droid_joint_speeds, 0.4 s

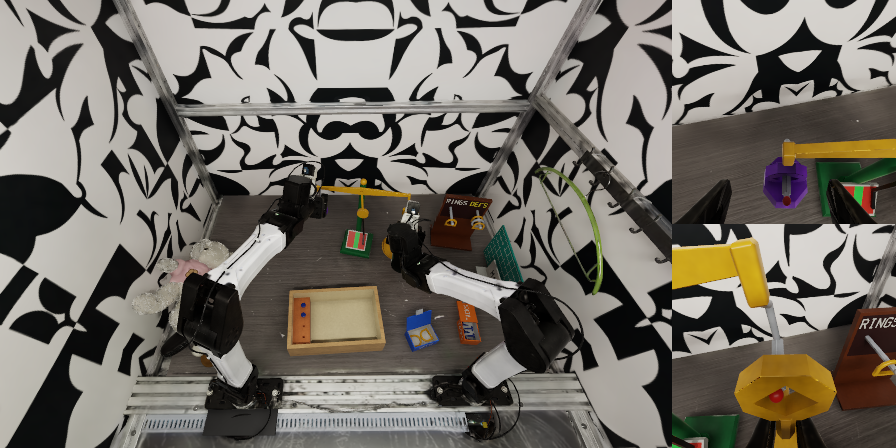R joints 36 91 55 14 49 17, 424 -161 226, 93 -26 -25, -27 -96 0, 12. L joints -22 98 83 -12 -8 -4, 490 124 270, 85 -22 -48, -24 -97 2, 64. Camera -123 63 903, 62 -1 -78, -1 -100 0

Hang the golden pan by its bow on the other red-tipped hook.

[0.00, 0.00, -0.01, 0.02, -0.01, 0.00, 1.00, -0.02, -0.10, -0.04, -0.07, -0.02, 0.00, 0.28]
